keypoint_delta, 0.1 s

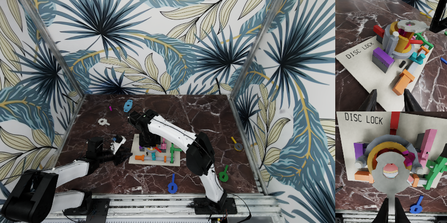R -76 758 369, 1 100 3, 100 -1 7, 10. L -201 820 361, 79 48 39, 56 -28 -78, 38. Camera 890, 1 79 62, 100 -1 0

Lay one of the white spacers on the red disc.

R501500499505500503485501501 L500500500503499496497501504
